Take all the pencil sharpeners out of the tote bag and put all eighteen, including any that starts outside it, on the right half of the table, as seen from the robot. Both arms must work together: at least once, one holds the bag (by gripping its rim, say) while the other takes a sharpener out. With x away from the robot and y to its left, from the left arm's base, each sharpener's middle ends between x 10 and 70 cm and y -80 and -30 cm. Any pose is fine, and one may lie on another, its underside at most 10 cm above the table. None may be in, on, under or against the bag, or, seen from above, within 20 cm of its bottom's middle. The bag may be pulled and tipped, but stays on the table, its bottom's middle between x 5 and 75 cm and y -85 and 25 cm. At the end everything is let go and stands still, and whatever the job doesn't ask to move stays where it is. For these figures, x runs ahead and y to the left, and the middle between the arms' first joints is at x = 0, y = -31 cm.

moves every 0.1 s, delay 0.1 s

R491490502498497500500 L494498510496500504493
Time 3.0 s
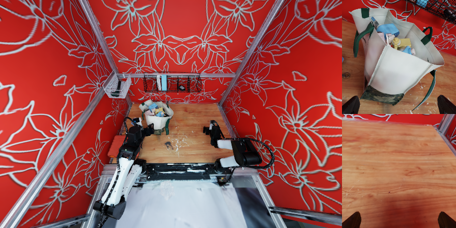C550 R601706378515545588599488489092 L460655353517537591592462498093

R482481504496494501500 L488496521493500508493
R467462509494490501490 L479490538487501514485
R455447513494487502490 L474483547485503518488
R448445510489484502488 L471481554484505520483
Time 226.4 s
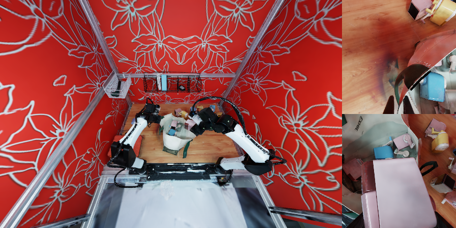C550 R548647343466582546571490570076 L479672378529581551594488467010

R514499466488496500490
R505505475491496500490
R500504479493496501490
R499503482494496501490
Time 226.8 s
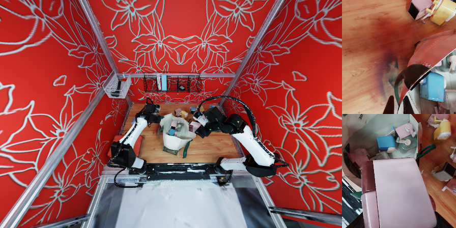C550 R555643336467586540571494570076 L479672378529581551594487467010

R498502483494496502490
R499501485496497502490
R499500489497498502490
R499499493
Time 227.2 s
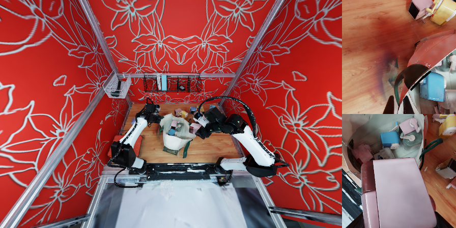C550 R555644334467587536570497571076 L479672378529581551594487468010

R499501496
R499502499
R499502501
R499501501
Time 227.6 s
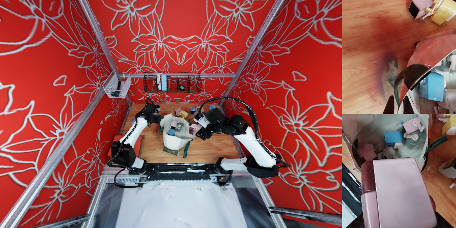C550 R555644332465587534569500572076 L479672378529581550594487468010

R500501502
R500501502
R500501502
R500501502
R500501502
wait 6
R512500504501505500490
R524500507501511500490
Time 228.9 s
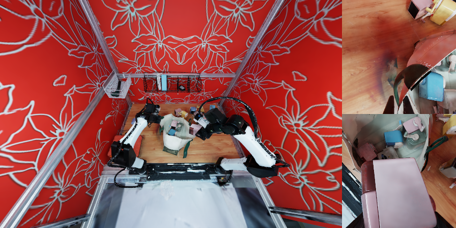C550 R555644332465587534569500572076 L479672378529581550594486468010

R544502513502520501490
R558501514504526502490
R567509516506530502490
R568515517508531502490
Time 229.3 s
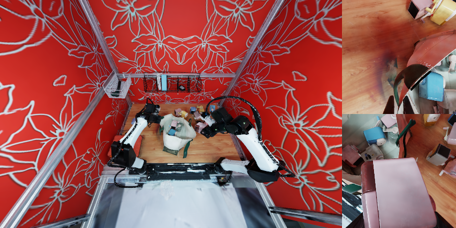C550 R568646336473587541583500555076 L479672378529581550594486468010

R564525520510530501490
R559530523512528501490
R555532525515525500490
R554531528517524500490
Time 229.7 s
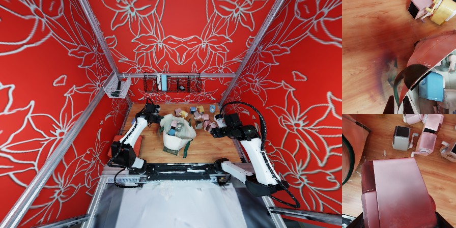C550 R590659339491586550598498521076 L479672378529581550594486468010

R554529530519524499490
R554527532520524499490
R554525534520523498490
R555524535521523498490
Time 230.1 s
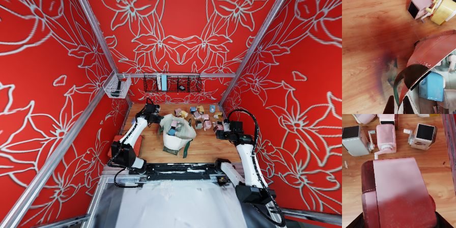C550 R608676343509582557599497489076 L479672378529581550594486468010

R550522534520520497490
R545521533520518497490
R535520531518512497490
R528520529516508496490
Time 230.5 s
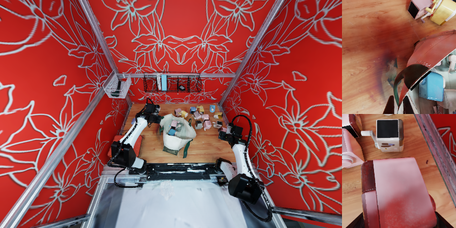C550 R622692348522577560594498467076 L479672378529581550594486468010

R520516526514504496490
R514512525513502496490
R510506522512501496490
R508502521512500497490
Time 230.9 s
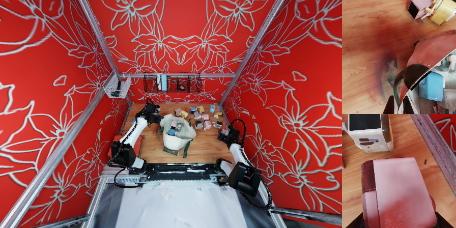C550 R626704351526575561593498463076 L479672378529581550594486468010

R507501519511500497490
R506502517510500497490
R505503516508500498490
R504504515508500498490
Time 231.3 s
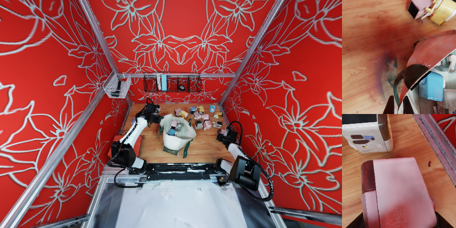C550 R627709353527573563593499463076 L479672378529581550594486468010

R504498514508500498517
R503494511507501498517
R502493508506501499515
R501495505504501500500
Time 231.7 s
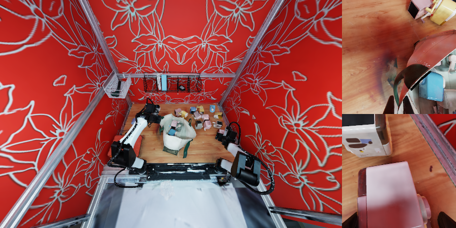C550 R628711356528570566593499462091 L479672378529581550594486468010

R500498502
hold
R497488495
R495475490
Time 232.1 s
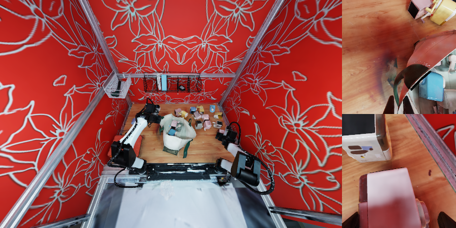C550 R629711357529568567592499462091 L479672378529581550594486468010

R494456488
R495442489
R483437489494496501500
R469440485488491502500
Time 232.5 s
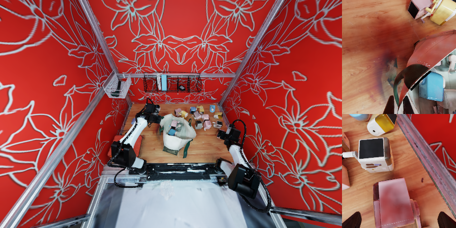C550 R628695356530563572592499462091 L479672378529581550594486468010

R450452480482483503500
R441462475477478502500
R435469471475475501500
R435472470473473499500
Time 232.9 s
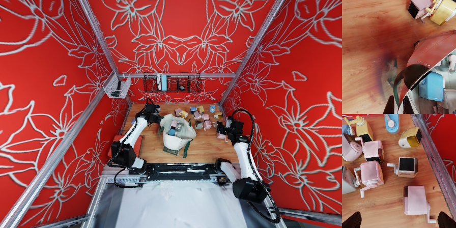C550 R612672356514568572598498482091 L479672378529581550594486468010

R437471469474473498500
R440469469474474497500
R440471469476474496500
R440473469478474496500
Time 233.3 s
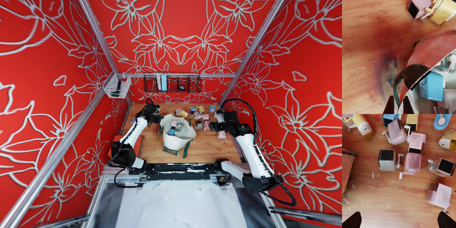C550 R589658353492580559598497517091 L479672378529581550594486468010

R439477468483474496500
R438481469486475496500
R435489471490475496493
R434492475493475496493
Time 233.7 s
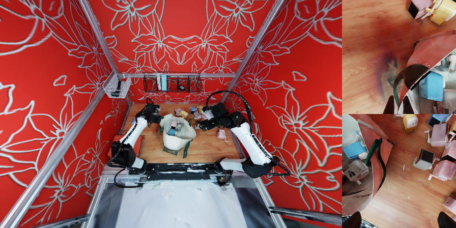C550 R565648348477587544588499548090 L479672378529581550594486468010

R434495479496476497492
R434494482498477498500
R443494486500480499495
R452494488500482499500
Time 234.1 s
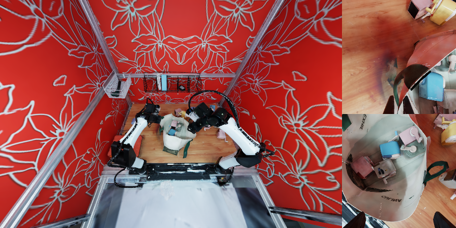C550 R541646344468589533570499571080 L479672378529581550594486468010

R474495492500489499500
R490496494500493499500
R502497494500496499500
R503497495500497499500
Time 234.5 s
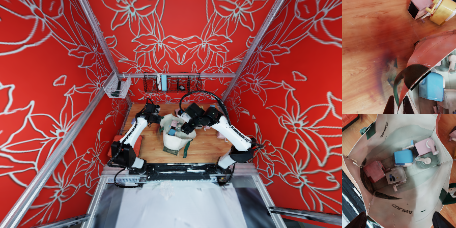C550 R531646343464588530563499578078 L479672378529581550594486468010

R503497495499497499500
R503497495499497499500
R504497495
R503499496
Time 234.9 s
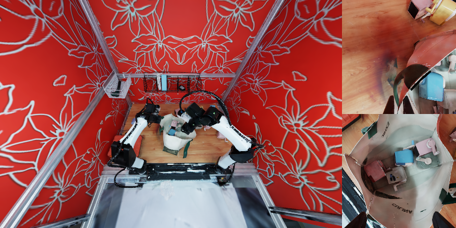C550 R531645342464588529562499579078 L479672378529581550594486468010

R503500498
R502499499
hold
hold
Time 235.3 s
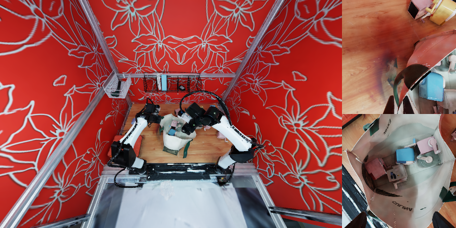C550 R532645341464589528560499580078 L479672378529581550594486468010

hold
hold
R498506504501501500489
R496511507502501499489
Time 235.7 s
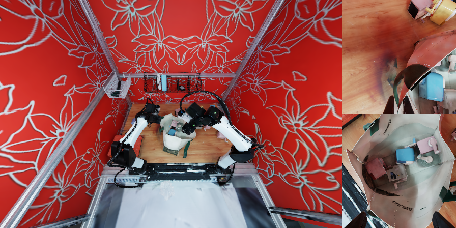C550 R532645341464589528560499580076 L479672378529581550594486468010

R492526517503503497488
R489538526505504496494
R487547534508506496500
R484550540510506497500
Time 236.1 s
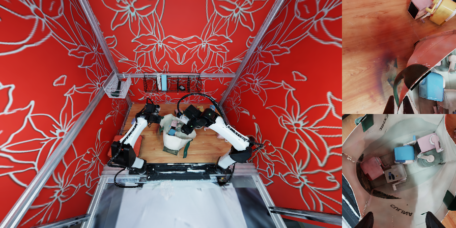C550 R531654343468591528561497579062 L479672378529581550594486468010

R482550544511506499500
R481550548512506501500
R483550549512506503500
R484550549511506506500
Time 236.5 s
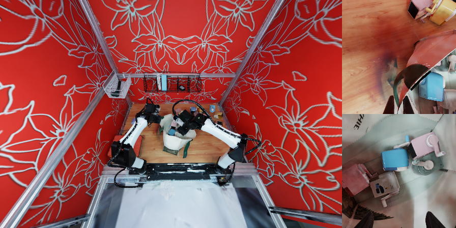C550 R527671352473590534564491576062 L479672378529581550594486468010

R486542545509504508500
R487535541507503510500
R489520530506501509500
R490509518505500507500
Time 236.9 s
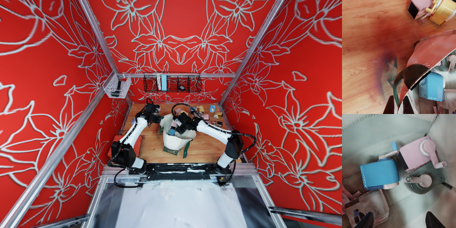C550 R525685363471587540568490573062 L479672378529581550594486468010

R491503509504499504500
R494504505502499502500
R497506503
R499507502
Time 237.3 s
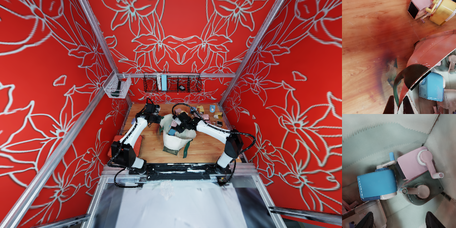C550 R523685366466584542568490573062 L479672378529581550594486468010

R499507501
R500507501
R500505501
R501502500
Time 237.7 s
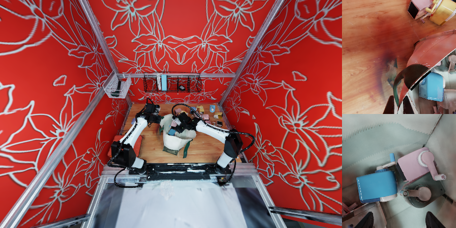C550 R523686367466584542568490573062 L479672378529581550594486468010

hold
hold
hold
hold
R500499500500500501487
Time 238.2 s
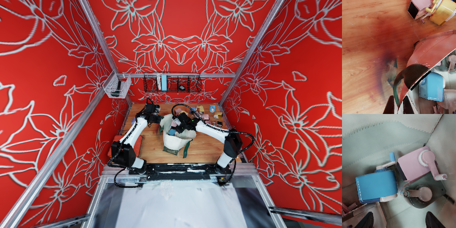C550 R523687367466584542568490573062 L479672378529581550594486468010

R500499499500500501487
R498502501500500501494
R497504503
R495508505
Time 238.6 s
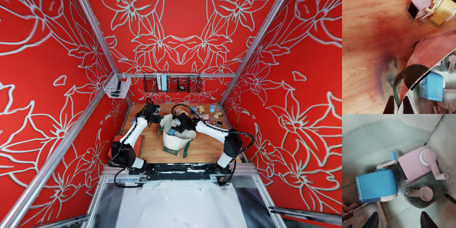C550 R523688367466584542568491573049 L479672378529581550594486468010

R494513507
R492519509
R491522511
R491522512
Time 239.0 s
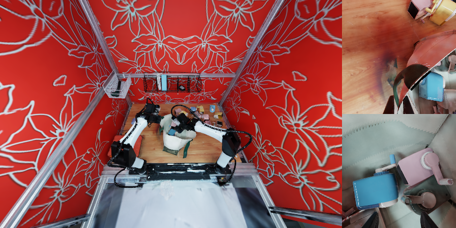C550 R521691368466584542568491573049 L479672378529581550594486468010

R491520512
R493513508
R495506505
R497501503
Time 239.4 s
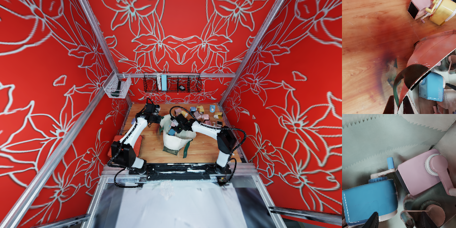C550 R519697371466584542568491573049 L479672378529581550594486468010

R498501502
R499501501
R499502501
R499502501
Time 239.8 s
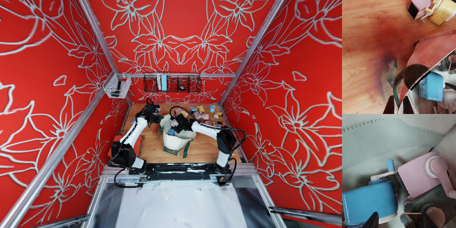C550 R519697371466584542568491573049 L479672378529581550594486468010

R500502501
hold
hold
hold
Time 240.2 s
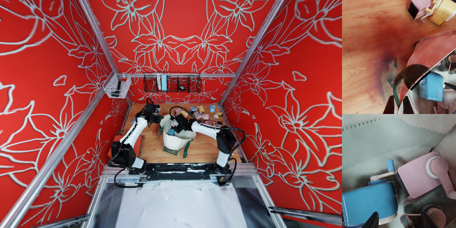C550 R518697372466584542568491573049 L479672378529581550594486468010

hold
R500500500500500499460
R499500500500500500460
R500500500500500500471
R500499500500501499488
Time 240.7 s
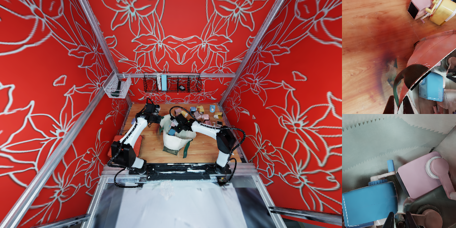C550 R518697372465584542568491573012 L479672378529581550594486468010

R500498500501501499489
R500497500501501500490
R500497500501501500490
R500489492504496496490
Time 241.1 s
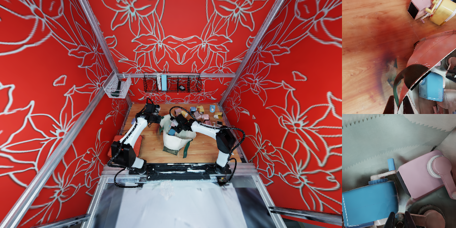C550 R518698371466584541567492573011 L479672378529581550594486468010

R500481483507492492490
R501472474510488489490
R501462468512485488490
R502449463513482490490
